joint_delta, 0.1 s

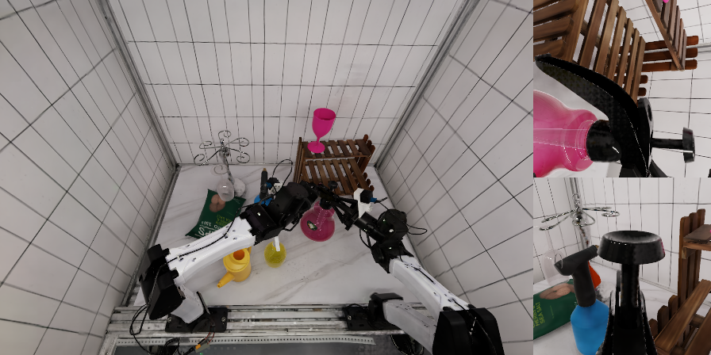R joints 3 59 25 35 -40 5, 313 -175 265, 72 69 0, 69 -72 -9, 26. L joints -56 87 80 -20 -17 -85, 300 -58 310, 70 -55 -45, 20 -45 87, 93. Camera -117 84 894, 65 -2 -76, -1 -100 2

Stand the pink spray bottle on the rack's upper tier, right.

R500500499516500501474 L500500500500500500501
